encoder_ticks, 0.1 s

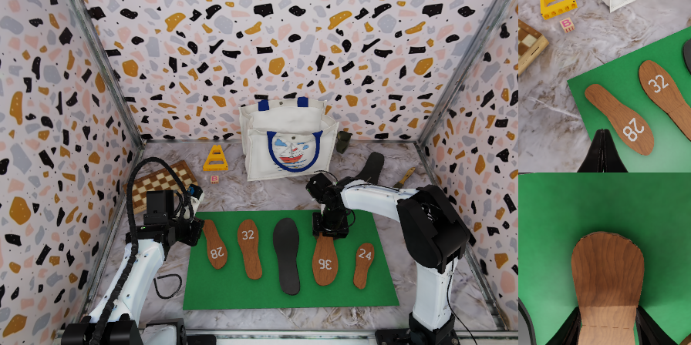R joints 30 114 74 -50 -1 36, 306 -123 22, 0 1 -100, -10 -100 -1, 52. L joints 1 66 41 -29 16 21, 297 264 137, 58 -27 -77, -42 -91 0, 0. Camera -139 95 883, 64 -1 -77, -3 -100 -1
2387,3346,2895,1480,2040,2459,52,2062,2794,2511,1715,2231,2283,0

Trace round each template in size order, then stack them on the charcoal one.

2387,3323,2915,1437,2040,2454,11,2062,2794,2511,1715,2231,2283,0
